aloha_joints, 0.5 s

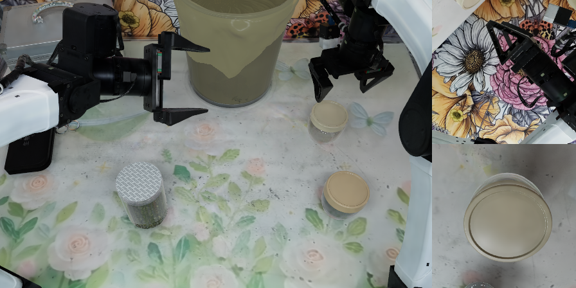R joints 7 123 120 -88 0 -8, 403 -256 159, -1 -1 -100, 26 -97 0, 94. L joints -23 86 60 1 48 -113, 328 20 260, 25 -93 -28, 71 -3 71, 94. Camera -120 -3 704, 58 -1 -81, 0 -100 1
[-0.410, 1.497, 1.043, 0.010, 0.843, -1.974, 0.99, 0.122, 2.141, 2.096, -1.535, -0.006, -0.148, 0.99]

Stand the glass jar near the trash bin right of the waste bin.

[-0.410, 1.497, 1.043, 0.010, 0.843, -1.974, 1.00, 0.125, 2.146, 2.092, -1.534, -0.003, -0.146, 1.00]
